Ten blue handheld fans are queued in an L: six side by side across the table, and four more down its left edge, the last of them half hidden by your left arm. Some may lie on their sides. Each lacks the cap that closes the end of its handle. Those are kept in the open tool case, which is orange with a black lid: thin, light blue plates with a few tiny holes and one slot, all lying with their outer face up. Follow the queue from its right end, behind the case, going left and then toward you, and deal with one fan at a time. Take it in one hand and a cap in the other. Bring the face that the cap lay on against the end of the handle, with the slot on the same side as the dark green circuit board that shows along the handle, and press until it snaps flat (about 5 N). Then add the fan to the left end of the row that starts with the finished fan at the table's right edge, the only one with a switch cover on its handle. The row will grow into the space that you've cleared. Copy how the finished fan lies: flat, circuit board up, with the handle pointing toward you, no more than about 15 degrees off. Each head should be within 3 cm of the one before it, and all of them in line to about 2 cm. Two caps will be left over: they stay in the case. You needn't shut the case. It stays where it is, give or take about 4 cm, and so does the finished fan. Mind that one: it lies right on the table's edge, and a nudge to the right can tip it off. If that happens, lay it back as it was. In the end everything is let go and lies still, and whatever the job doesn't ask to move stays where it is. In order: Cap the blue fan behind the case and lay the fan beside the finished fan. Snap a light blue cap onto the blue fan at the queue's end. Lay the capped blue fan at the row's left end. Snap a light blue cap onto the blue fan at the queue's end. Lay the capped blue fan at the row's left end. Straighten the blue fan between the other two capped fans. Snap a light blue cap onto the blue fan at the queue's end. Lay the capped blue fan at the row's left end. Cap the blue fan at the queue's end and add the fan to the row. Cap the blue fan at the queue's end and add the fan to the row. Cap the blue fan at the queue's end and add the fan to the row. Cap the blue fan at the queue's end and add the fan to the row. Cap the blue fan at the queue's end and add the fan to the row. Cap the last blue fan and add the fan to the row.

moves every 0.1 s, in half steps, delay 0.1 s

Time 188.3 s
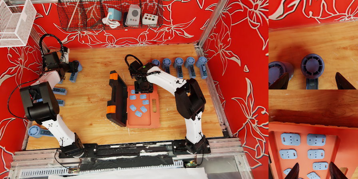C562 R510709357498600505600502508051 L398696404507562578599502489080

R512524479490504495500
R512522479490504495500
R512516481490504495500
R512514481490504495500
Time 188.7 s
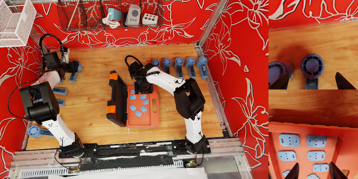C562 R510711357498600504600502507051 L398696404507562578599502489080

R512512481490502497500
R511510483492502497500
R509506487492502497500
R507502492
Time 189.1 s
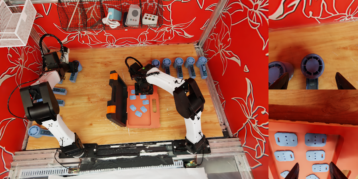C562 R511712355499600501600501507051 L398696404507562578599502489080

R504498496
hold
hold
R500498504
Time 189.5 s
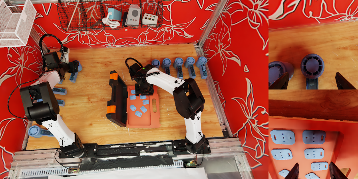C562 R511713354500600499600500506051 L398696404507562578599502489080

R500498504
R500498504
R498498504
R498498504
R498498504
R498498504
R498510506504496500500 L499508508
R499522508504490500500 L499518516504498502500
R499528508504492500500 L498540526
R502530504502492500500 L499558532
R504524500 L500564526498496500500
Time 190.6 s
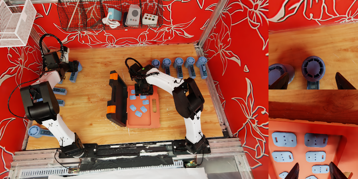C562 R511714355499600500600501508051 L397697406507560579599503489080

R504520500 L500558524
R504518500 L502542524
R506518498 L502538526
R506518498 L500536524
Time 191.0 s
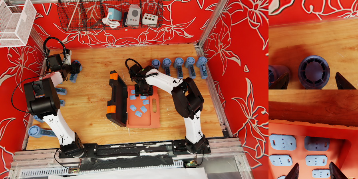C562 R510716355499600501600501509051 L397705408508562578599501490080

R506518496 L498530524
R506516498 L498520520
R506516496 L498518520502498502500
R506516496 L500520520
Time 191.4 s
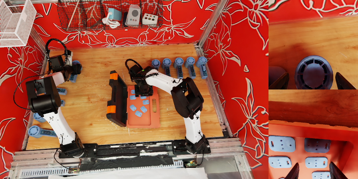C562 R510717355498600501600501509051 L397709409508562578599501490080

R508516495498498496500 L502526520500500502500
R508518495 L505528518
R506516494 L505522516
R506512496 L503516514
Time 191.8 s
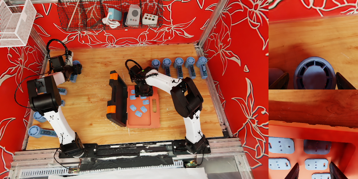C562 R511718355499600500600501509051 L397711410508562578599501489080

R506510496 L501510514
R508508499 L501510514
R508508497 L501510514
R506508498 L503510512
R504506498 L501510510
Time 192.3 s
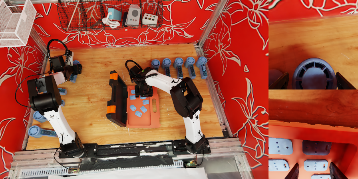C562 R511719355499600500600501509051 L398711411508562578599501489080

R504504500 L502508504
R504504500 L498502504
R504504500
R504504500
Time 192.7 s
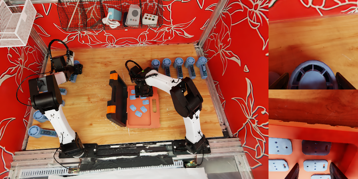C562 R511719355499600500600501509051 L398713412507562578599502489080

R504504500
R504504500
R504504500
R504504498
R504504498
R504504498500500498481 L500502498498500500460
R506504498500500498481 L500502498498500500460
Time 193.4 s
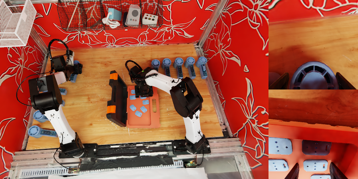C562 R511719355500600500600500510047 L398712412507562578599502490072

R502504498500500500489 L500502498498500500460
R502504498498502500494 L500502498498500500460
R502504496498502500494 L500502498498500500460
R502504496498502500494 L500502498498500500460
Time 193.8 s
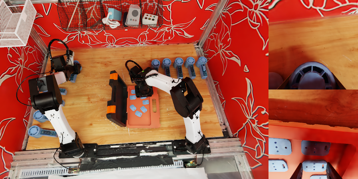C562 R511719355500600501599500510039 L398712412507562578599502490058

R502504496498502500504
R502504496
R502504496
R502504496
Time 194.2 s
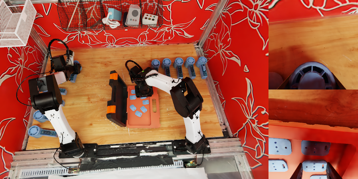C562 R511719355500600501599500510039 L398712412507562578599502490058

R502504496
R502504496
R502504496
R502504496
R502504496
R502504496
R502504496
R502504496
R502504496
R504474496498500498500 L500470480
R506444494498498498500 L499440462496500498490
R508428497506488494500 L500420450
R504414502514480495500 L502402450500500498490
R502412504522472498500 L507394462506500498490
R496412502526468498500 L514406469506500496490
